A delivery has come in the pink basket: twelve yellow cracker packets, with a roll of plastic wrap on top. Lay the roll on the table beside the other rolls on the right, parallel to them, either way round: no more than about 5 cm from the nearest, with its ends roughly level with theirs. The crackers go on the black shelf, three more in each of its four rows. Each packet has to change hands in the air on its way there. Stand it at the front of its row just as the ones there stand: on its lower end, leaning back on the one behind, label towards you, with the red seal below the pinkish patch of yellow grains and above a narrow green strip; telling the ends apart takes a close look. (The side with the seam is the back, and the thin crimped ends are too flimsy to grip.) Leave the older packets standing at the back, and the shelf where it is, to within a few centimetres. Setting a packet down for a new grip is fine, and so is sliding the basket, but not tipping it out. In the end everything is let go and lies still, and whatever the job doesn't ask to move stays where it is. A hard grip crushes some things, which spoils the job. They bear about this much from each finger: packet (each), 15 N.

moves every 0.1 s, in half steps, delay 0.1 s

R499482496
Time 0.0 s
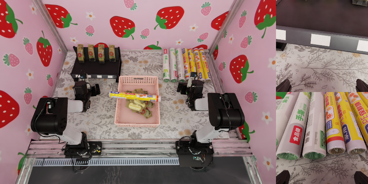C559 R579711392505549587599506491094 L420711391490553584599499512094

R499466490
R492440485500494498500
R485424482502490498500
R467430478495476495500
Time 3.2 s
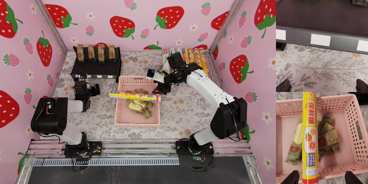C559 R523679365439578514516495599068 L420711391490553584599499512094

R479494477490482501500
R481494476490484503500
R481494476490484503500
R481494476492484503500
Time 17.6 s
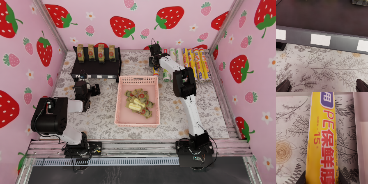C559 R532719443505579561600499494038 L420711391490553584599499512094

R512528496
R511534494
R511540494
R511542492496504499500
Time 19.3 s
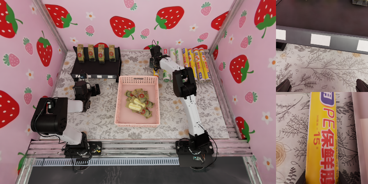C559 R533722443506579562600499491039 L420711391490553584599499512094

R500500500500500500500
hold
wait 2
R500500500500500500516
R500500500500500500516
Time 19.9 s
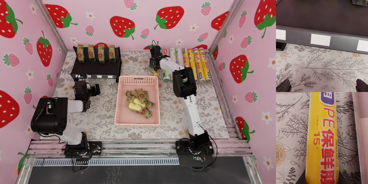C559 R534722443506579561600499491041 L420711391490553584599499512094

R500498502500500500510
R497492504
R497492504
R497492504
R496472503
R496454499
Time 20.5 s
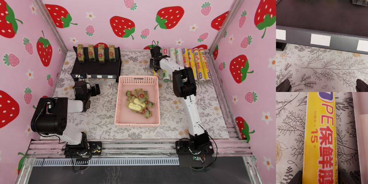C559 R534723443507580560600498491053 L420711391490553584599499512094

R494434497
R492412497
R490390497508498503500
R488370498510498503500
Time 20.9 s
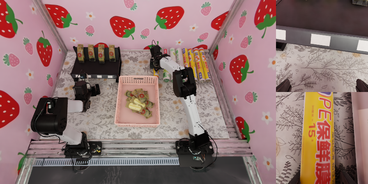C559 R535722441508582556600496491053 L420711391490553584599499512094

R478354473512488500500
R467340452512478498500
R466360456512478500500
R459388449510472499500
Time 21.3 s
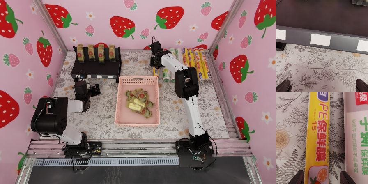C559 R534708435507582556600494496053 L420711391490553584599499512094

R459422437503468496500
R459444419499464492500
R451434418501460494500
R445420419503456496500
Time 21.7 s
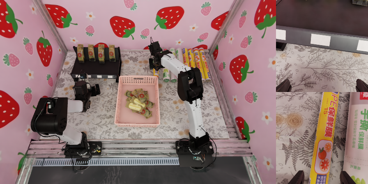C559 R531706425505585553599489507053 L420711391490553584599499512094

R447414422506458497500
R449420420504458497500
R452432416501458496500
R454440415499458496500
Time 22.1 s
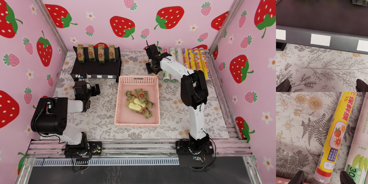C559 R525700413500586551596485525053 L420711391490553584599499512094

R454444411499456494500
R454446409499456494500
R456446411499458496500
R458450409499458496500
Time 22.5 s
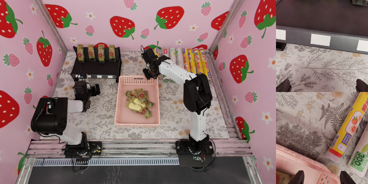C559 R520697400497588547588481543053 L420711391490553584599499512094

R459454407497458496500
R460458409497460496500
R459462407496458497500
R461464404496458497500
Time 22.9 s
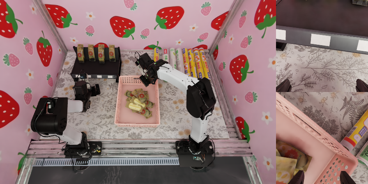C559 R515695387494590542578478559053 L420711391490553584599499512094

R463468406496460497500
R463470404496460497500
R463472404496460497500
R465474404496460497500
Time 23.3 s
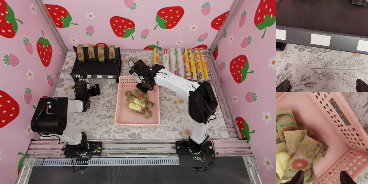C559 R510695374492593537564477573053 L420711391490553584599499512094

R467476404494460497500
R467478406494462497500
R470478411494464497500
R479476434496472501500
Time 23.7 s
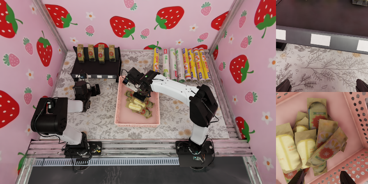C559 R505696361492595531549476584053 L420711391490553584599499512094

R487484445496478503500
R490488453497480504500
R488490453497480504500
R484488454497480506500
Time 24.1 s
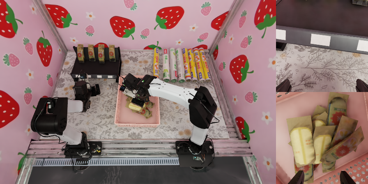C559 R504698354493596528539477589053 L420711391490553584599499512094

R483484460499484508500
R486484470499486508500
R485484478501490510500
R485486482502490512500
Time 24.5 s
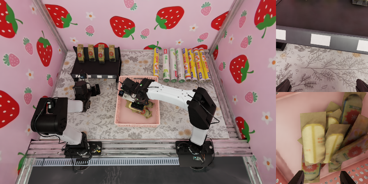C559 R503700350494597525534478591053 L420711391490553584599499512094

R485490482502490512500
R486488484502490512500
R484482486502492512500
R482476488502492512500
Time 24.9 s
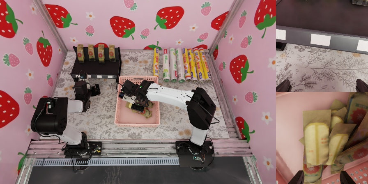C559 R503702349494597525533478592053 L420711391490553584599499512094

R484474488502492512500
R484474488502492512500
R484474488502492512500
R484474488502492512500
R489476489501494510500
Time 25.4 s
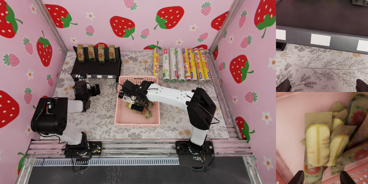C559 R502702349493596525532478592053 L420711391490553584599499512094

R493482493501496508500
R497492496
hold
R500504500
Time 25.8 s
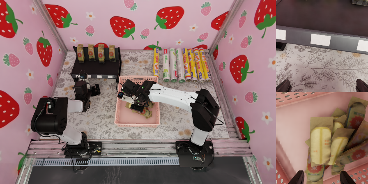C559 R501699348488596526531479593053 L420711391490553584599499512094

hold
hold
R504508501
R508512503
R511516505
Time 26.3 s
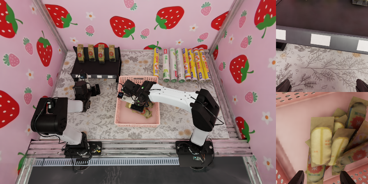C559 R501700347488596525530479593053 L420711391490553584599499512094

R511514507
R507510507
R507508509
R506506513
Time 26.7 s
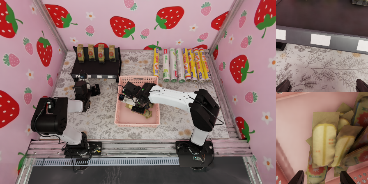C559 R502703347489596525529479593053 L420711391490553584599499512094

R506508513
R506510513
R506512511500504502500
R504510512
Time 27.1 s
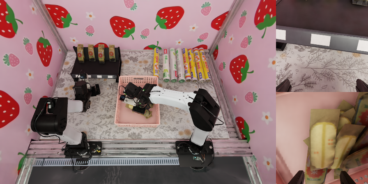C559 R504706348489596525529479593053 L420711391490553584599499512094

R504512514
R504514512
R504518512
R501518510
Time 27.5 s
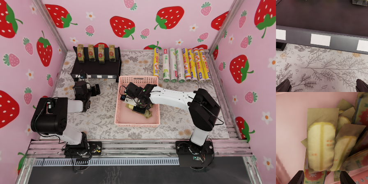C559 R504707348488596525530479593053 L420711391490553584599499512094

R499522510
R500526512
R500530512
R503528510
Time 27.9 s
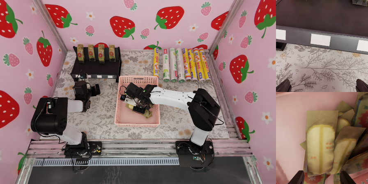C559 R503708349487596526531479593053 L420711391490553584599499512094

R503532508
R503532510
R501536510
R503536510
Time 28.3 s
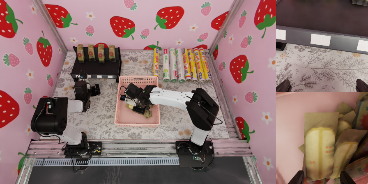C559 R503710350486596526531479593053 L420711391490553584599499512094

R505530507497502496495
R505524507497502496495
R505520507497502496495
R505518507497502496495
